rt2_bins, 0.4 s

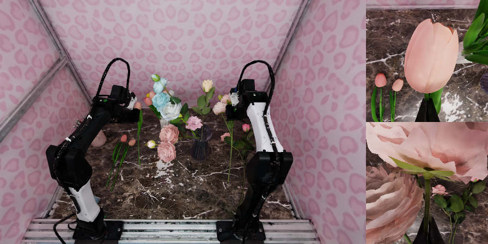R 446 -292 249, 45 13 -88, 11 -99 -9, 4. L 455 176 219, 46 -24 -85, -15 -97 19, 1. Camera -125 -67 885, 65 1 -76, 0 -100 -1

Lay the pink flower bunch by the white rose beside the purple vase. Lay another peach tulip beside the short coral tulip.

0 159 147 54 113 163 119 255 101 137 53 162 187 124 255
